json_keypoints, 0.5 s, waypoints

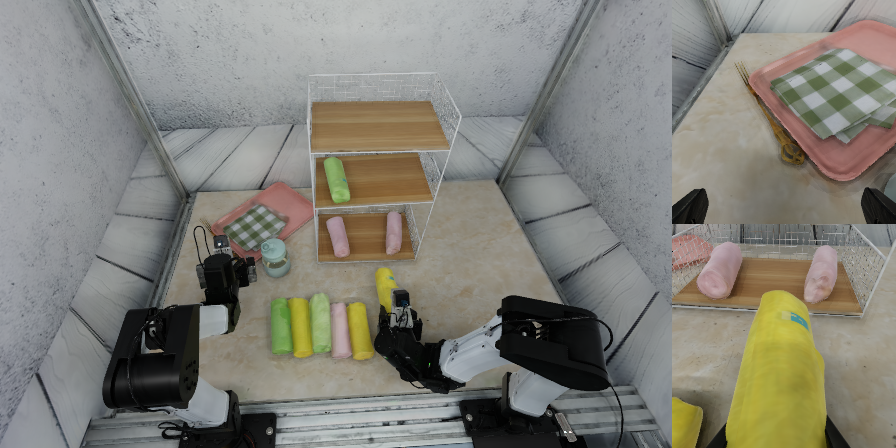R 249 -82 54, 94 5 -35, 5 -100 0, 44. L 393 348 85, 87 21 -44, 19 -98 -10, 93. Camera -117 77 830, 64 -3 -76, -6 -100 0
{"right": {"points": [136.8, -87.5, 96.4, 247.5, -49.9, 54.4, 250.7, -113.8, 54.3]}, "left": {"points": [288.0, 322.3, 137.8, 403.1, 292.7, 79.2, 382.0, 402.7, 90.4]}}

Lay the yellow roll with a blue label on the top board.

{"right": {"points": [154.1, -72.9, 312.5, 265.8, -70.5, 267.7, 264.8, -90.4, 268.5]}, "left": {"points": [288.0, 322.3, 137.8, 403.2, 292.8, 79.3, 382.1, 402.8, 90.5]}}
